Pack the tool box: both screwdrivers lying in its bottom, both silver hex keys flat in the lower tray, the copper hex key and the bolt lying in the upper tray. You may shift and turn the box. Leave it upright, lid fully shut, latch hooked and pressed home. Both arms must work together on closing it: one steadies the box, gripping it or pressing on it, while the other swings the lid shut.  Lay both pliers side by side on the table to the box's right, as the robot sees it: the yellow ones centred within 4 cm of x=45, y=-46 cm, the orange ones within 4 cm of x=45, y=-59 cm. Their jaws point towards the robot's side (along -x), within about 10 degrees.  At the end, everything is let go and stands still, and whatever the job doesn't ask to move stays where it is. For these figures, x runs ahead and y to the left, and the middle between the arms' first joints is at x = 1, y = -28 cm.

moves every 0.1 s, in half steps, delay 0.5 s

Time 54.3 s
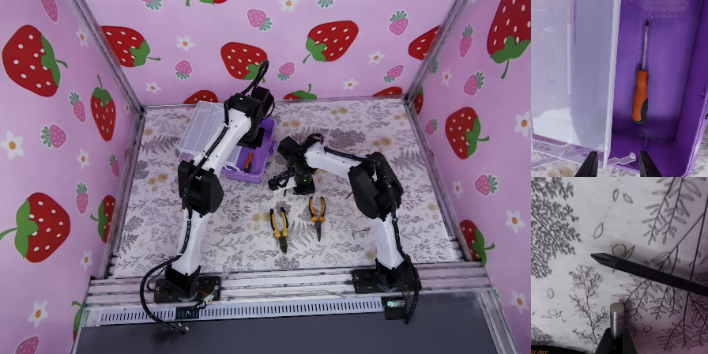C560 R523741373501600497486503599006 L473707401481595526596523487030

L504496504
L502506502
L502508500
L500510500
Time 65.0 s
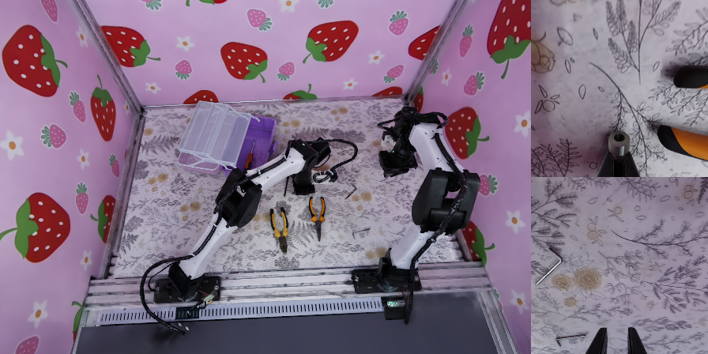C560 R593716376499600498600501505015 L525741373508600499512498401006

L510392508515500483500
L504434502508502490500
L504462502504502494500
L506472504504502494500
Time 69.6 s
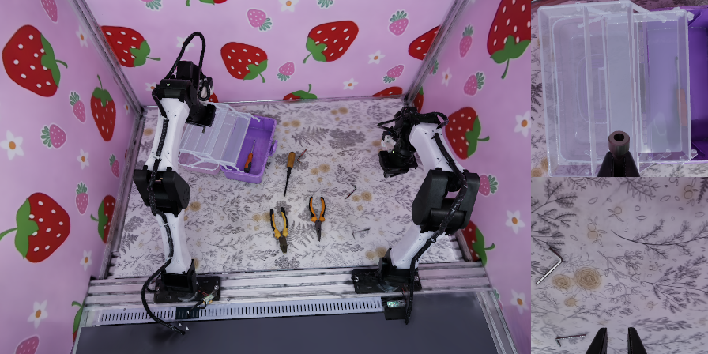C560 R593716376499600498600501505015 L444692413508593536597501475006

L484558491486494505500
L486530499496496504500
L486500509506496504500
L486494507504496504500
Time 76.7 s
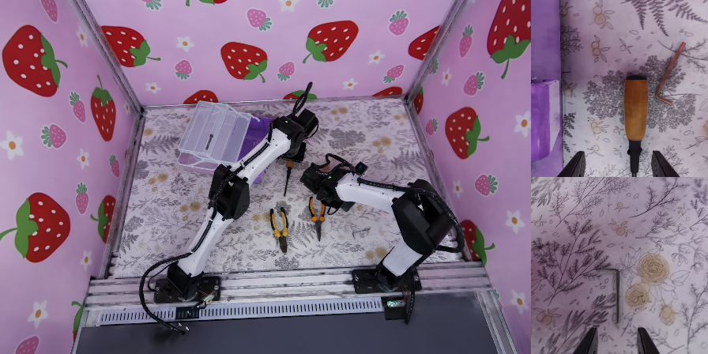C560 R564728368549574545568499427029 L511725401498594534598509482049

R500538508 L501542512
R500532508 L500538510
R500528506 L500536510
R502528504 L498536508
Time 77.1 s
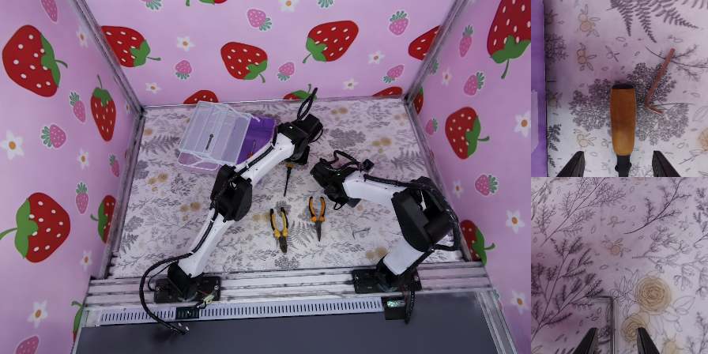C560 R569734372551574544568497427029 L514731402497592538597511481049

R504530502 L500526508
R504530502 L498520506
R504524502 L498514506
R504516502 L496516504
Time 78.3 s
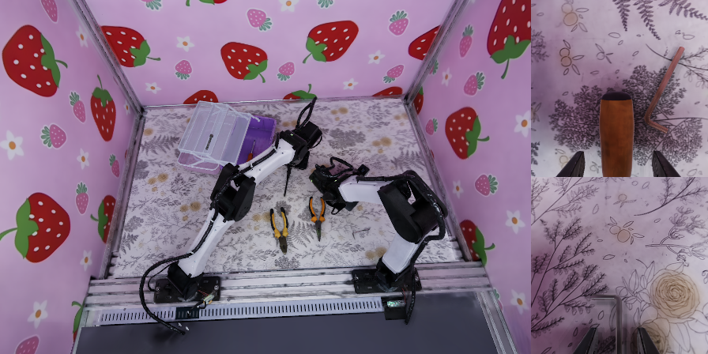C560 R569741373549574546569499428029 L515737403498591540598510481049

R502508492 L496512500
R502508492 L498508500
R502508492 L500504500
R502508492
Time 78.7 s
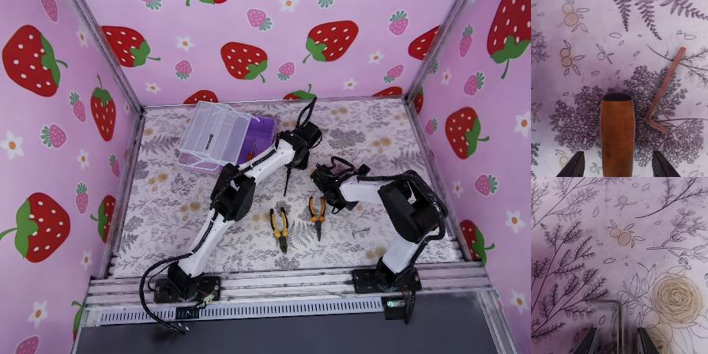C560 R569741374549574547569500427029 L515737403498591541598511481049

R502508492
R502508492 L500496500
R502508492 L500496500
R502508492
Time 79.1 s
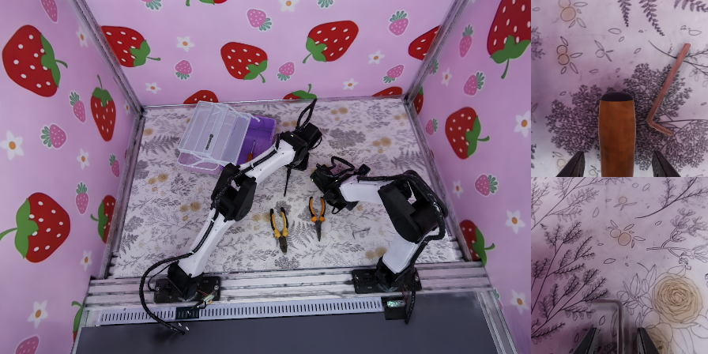C560 R569741374549574547569500427029 L515739403497592540598511481049

R502508492
R502508492
R502508492
R502508492
R502508492494500500494 L500496500500500498494
R502508492494500500494 L500496500500500498494
R502508492494500500488 L502496500500500498488
R504508490494500498488 L502494500500500498488
R504508490494500498489 L504494500500500498488
R502508490494500500492 L502494500500500498488
R502506490494500498494 L504494500500500498488
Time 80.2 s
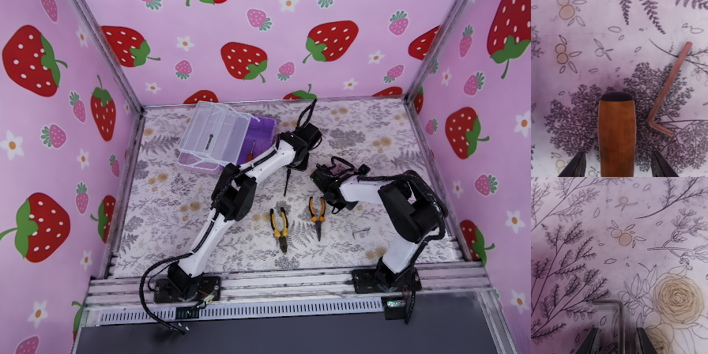C560 R569741374549574547569501428025 L515740403497592540597511481046

R505508488492500498495 L502494500500500498488
R505508488492500498500 L502494500500500498488
R505508488492500498500 L502494500500500498494
R505508488492500498500 L504494500500500498494
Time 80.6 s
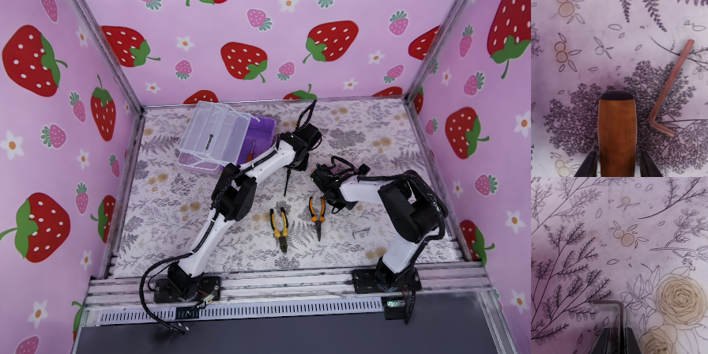C560 R569741375548574548569502428006 L514740403497592539597512481026

R505508488492500498504 L504494500500500498494
R505506488494500498500 L502494500500500498504
R505506488492500498500 L502494502
R505508488492500498500 L502494500
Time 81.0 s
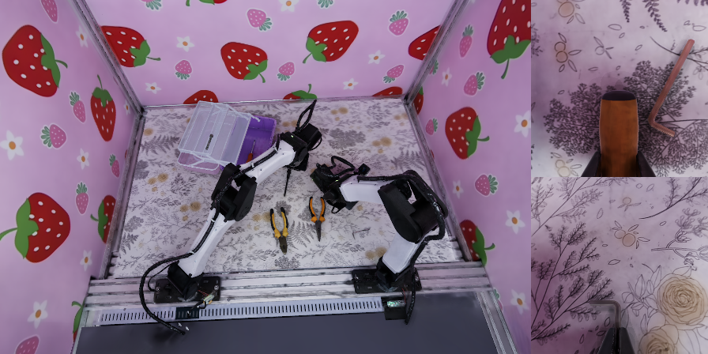C560 R568741375548574548569502428003 L514740403497592539597512481023

R505506488494500498500 L504494500
R505506488494500498500 L502494500
R505508488492500498500 L502494500
R505490488494500498500 L500494502
R505472488494500498500 L502496502
R504436490494500498500 L500496502
R500402494 L500496502
R494378508 L500496502
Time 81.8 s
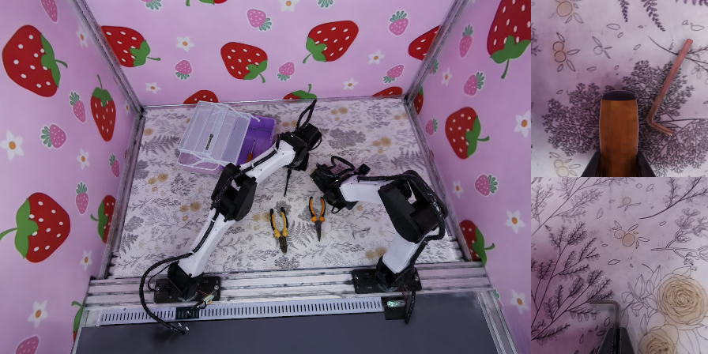C560 R568741375548574548569502428003 L515740403497592539598511481023

R491364524516500505500 L500496502
R493386524518500503500 L498496504
R497410518516500503500 L498496504
R497436518516500501500 L498496502
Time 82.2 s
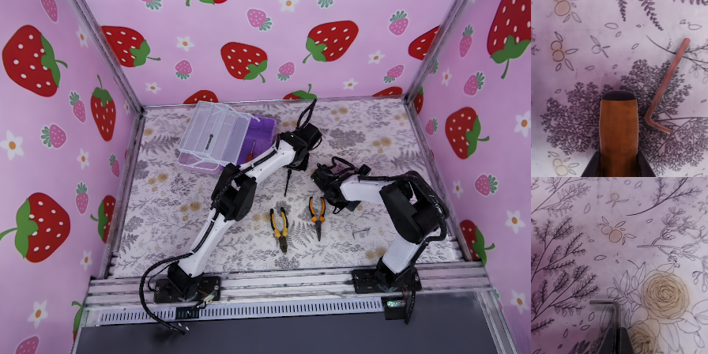C560 R571739370551577540569492428003 L515740403498592539598510480023

R495444522518500503500 L500496502
R491448528522502505500
R488448534524502507500 L498498502
R486446535526502507500 L498496504
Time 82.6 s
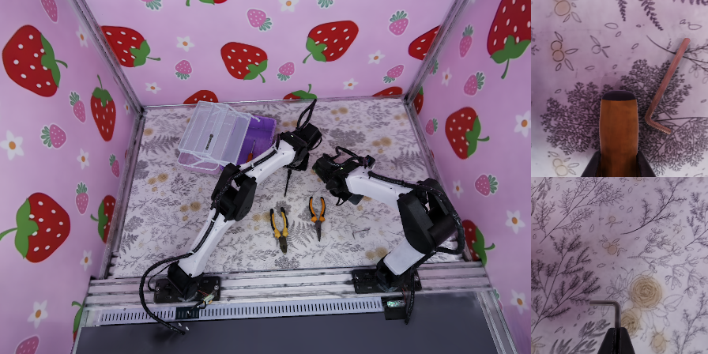C560 R570727370550577539569492428003 L515740403498592539598510480023

R486448535526500507500 L498498502
R491454532524500505500 L500498502
R495468522518500501500
R499484516512502499500
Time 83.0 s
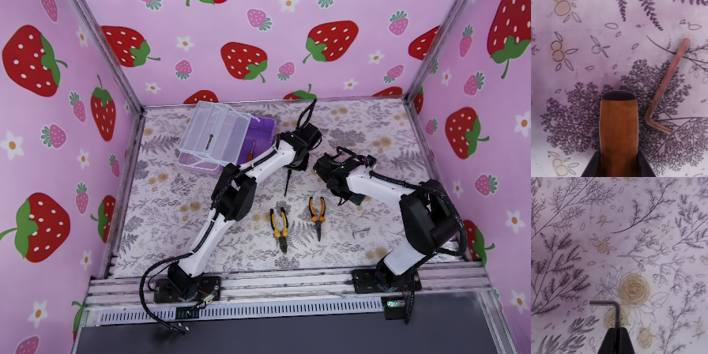C560 R571727369551578537569488429003 L515740403498592539598510481023

R500492510508502498500
R498496506
R498498504
hold
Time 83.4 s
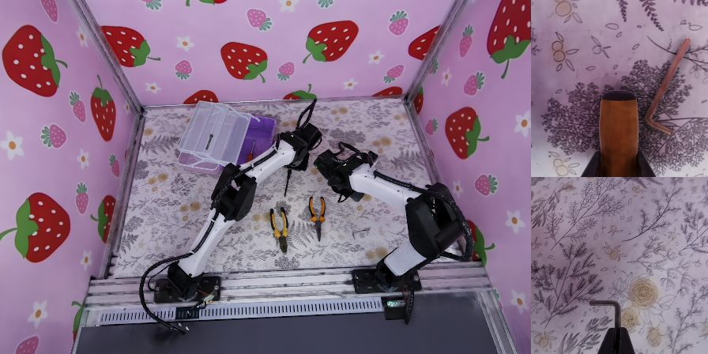C560 R569721372548577542569496428003 L515740403498592539598511481023

hold
hold
hold
L500466502502500498500
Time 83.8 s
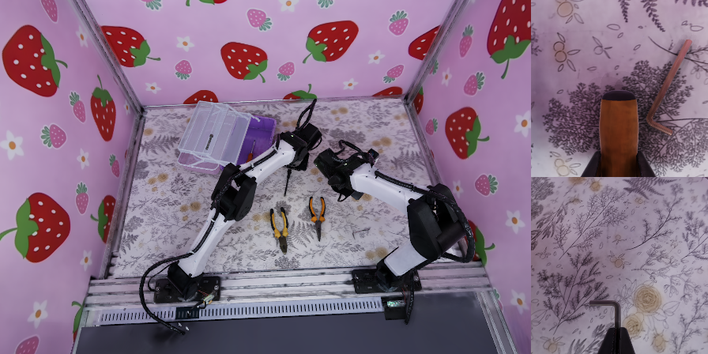C560 R569720373549575545569498428003 L515740403497592539598511481023

L500436502506500496500
L500398502508500494500
L498372500510500492500
L486360505512500491500
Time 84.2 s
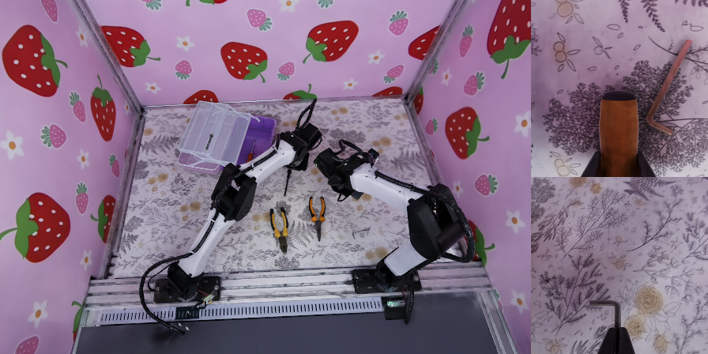C560 R569720373549575545569499427003 L515740403497592539598511481023

L472366507512500493500
L449382516512502493500
L433396531512502493500
L424418541514504491500
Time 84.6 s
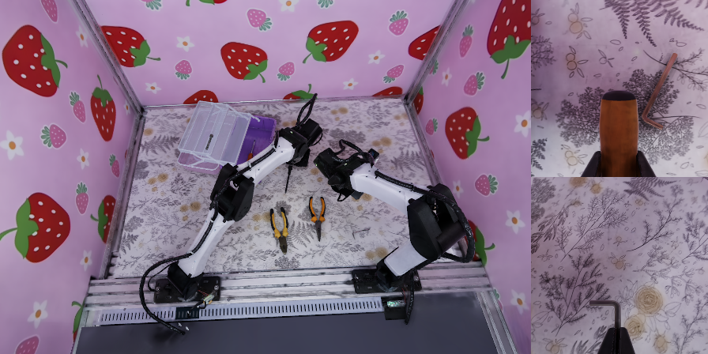C560 R569720373549575545568499427003 L516728404501590543598508481023

L424438545515508489500
L428490549500512494500
L435530559490514500500
L445568562484516503500
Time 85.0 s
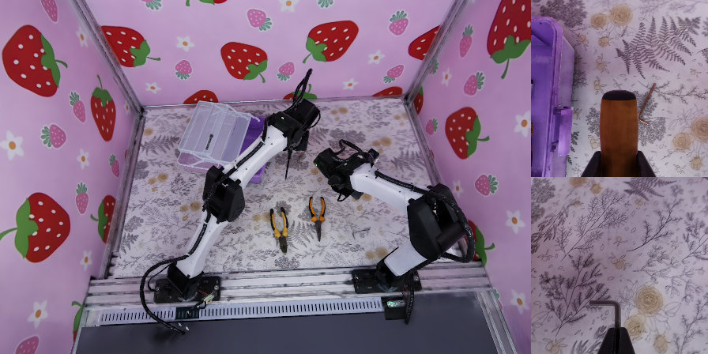C560 R569720373549575545568499427003 L513708407506586551599503484023

L454600554478516505500
L473628531470518509500
L489632518470516509500
L508618504472516507500
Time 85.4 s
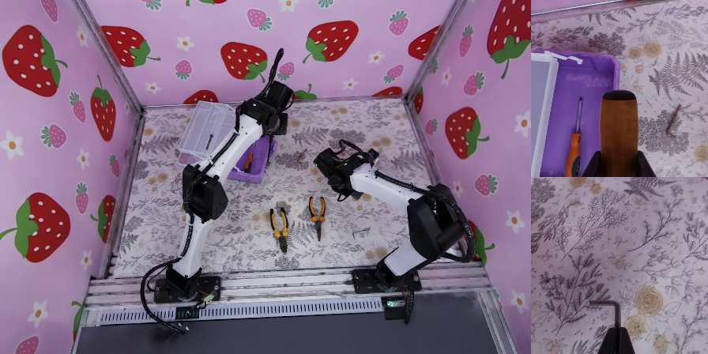C560 R569720373549575545568499427003 L496696415507582557599500487023

L516604497472514505500
L516600497474512505500
L512604495472510505500
L509610486472510507500
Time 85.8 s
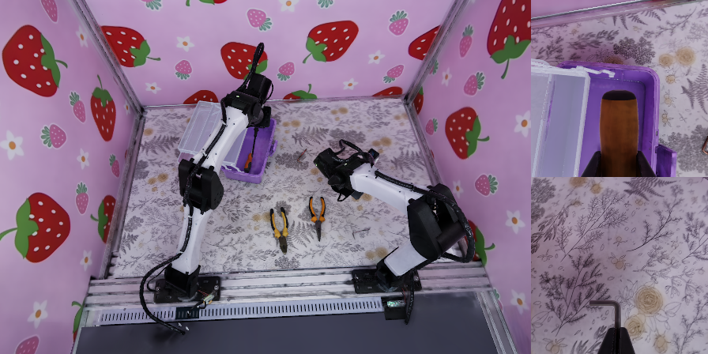C560 R569720373549575545568499427003 L484706425505586551599502487023

L507610484474508505500
L507602482478508503500
L507598484482508501500
L510580490486508499500
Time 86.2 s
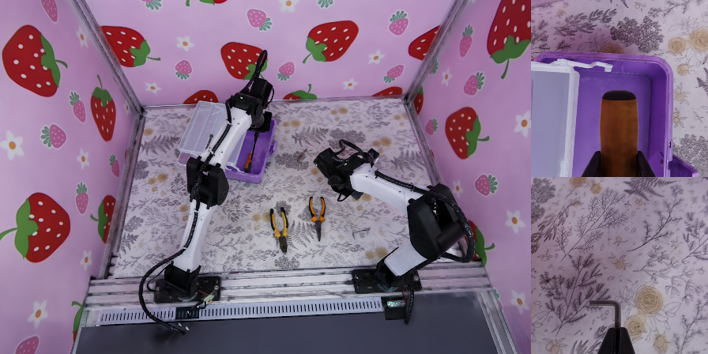C560 R569720373549575545568499427003 L485715426504590544599503484023

L512552497492508498500
L516526503498506496500
L514526501496506496500
L510528496494506498500
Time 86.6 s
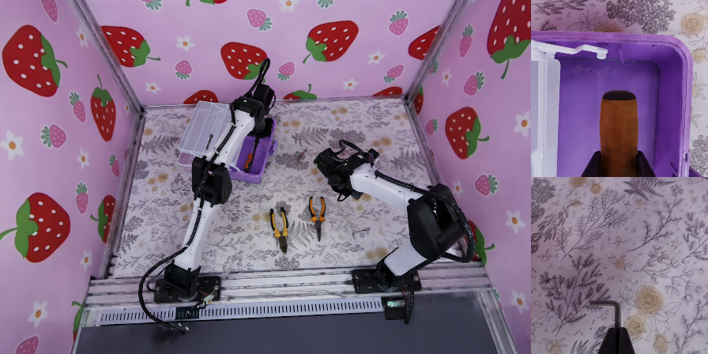C560 R569720373549575545568499427003 L485726424502593537598505483023

L508528494494506498500
L508528494494506498500
L506528494494504498500
L502520494494502500500
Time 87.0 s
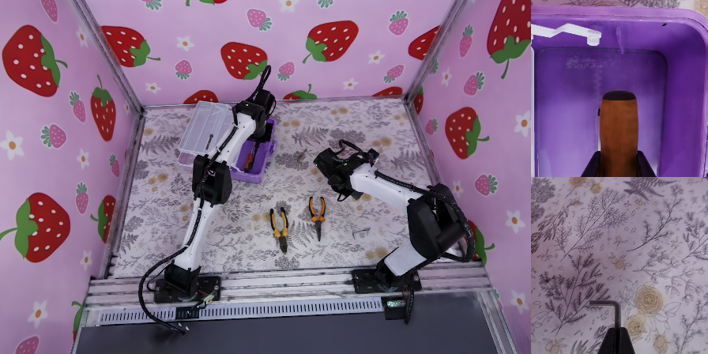C560 R569720373549575545568499427003 L485729424501593536598505483023

L502514498
L500512498
L498510498
hold
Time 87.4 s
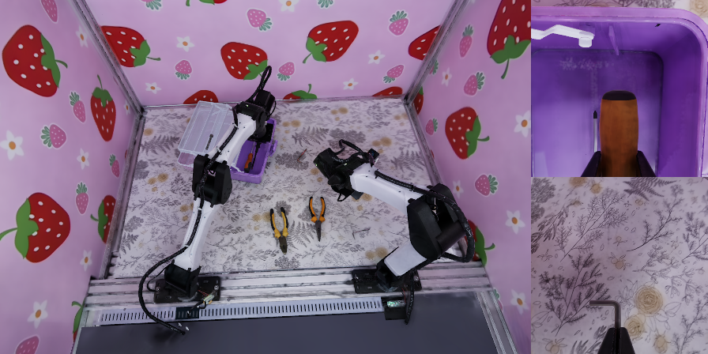C560 R569720373549575545568499427003 L486730424504594535598503481023

L498496500
L498496500
L500496500
hold
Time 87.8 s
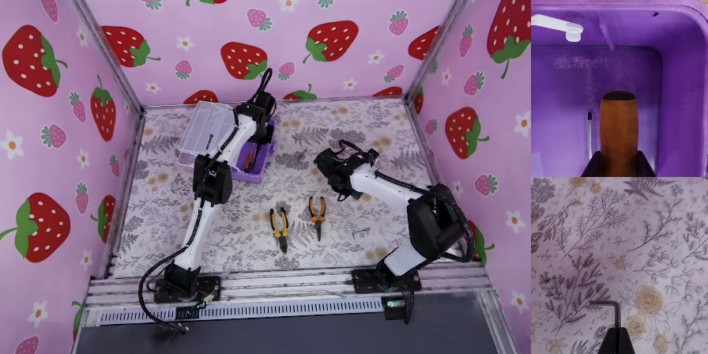C560 R569720373549575545568499427003 L486732424504594533598503480023

hold
L498504500
hold
hold
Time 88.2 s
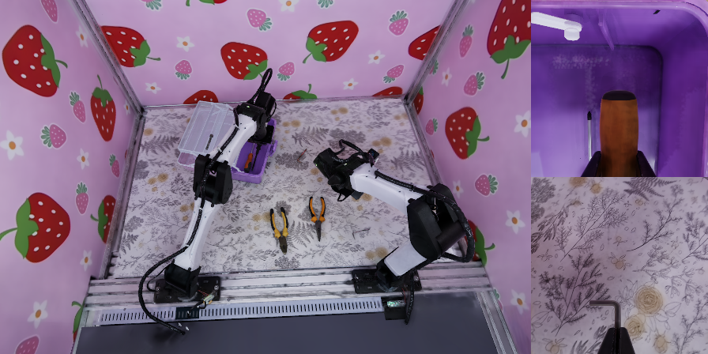C560 R569720373549575545568499427003 L486732424504594533598503480023

hold
hold
hold
hold
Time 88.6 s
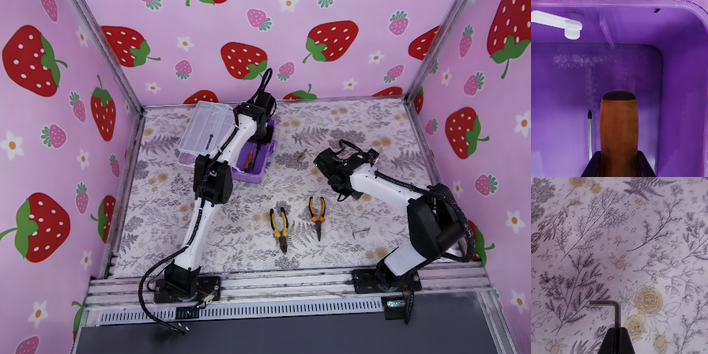C560 R569720373549575545568499427003 L486732424504594533598503480023

hold
L500498500502500500514
L500498500502500500509
L498500500500500500505
hold
L498500496
L498500496
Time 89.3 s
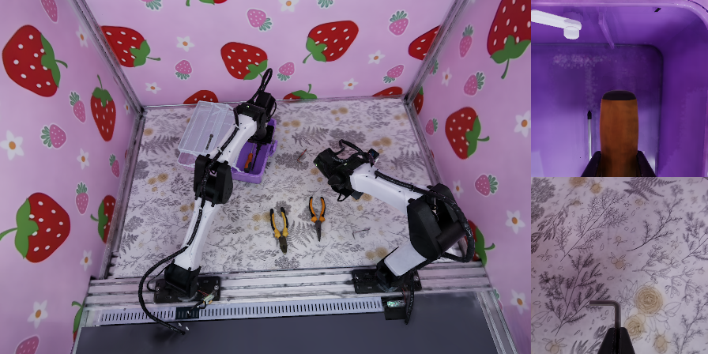C560 R569720373549575545568499427003 L486732424504594533598503480026

L498500496
L498500496
L498500496
L498470496504500498500
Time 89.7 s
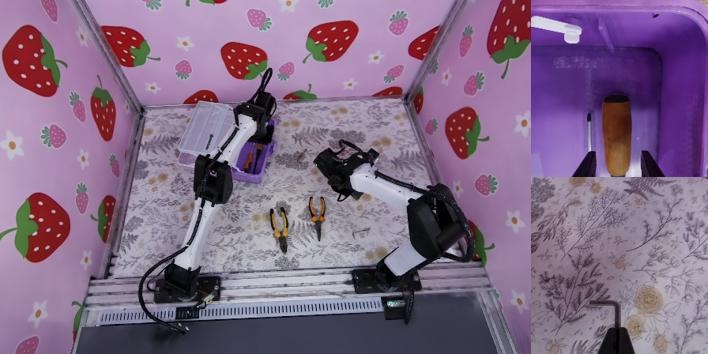C560 R569720373549575545568499427003 L486732424504594534598503480032

L498438498510500496500
L500390500520500493500
L504344508533500487500
R488496503500496500500 L498328506541500484500
R474490509500492502500 L492336504543500484500
R437474519500482506500 L471362483529496489500
R405462528500472510500 L455380472516492497500
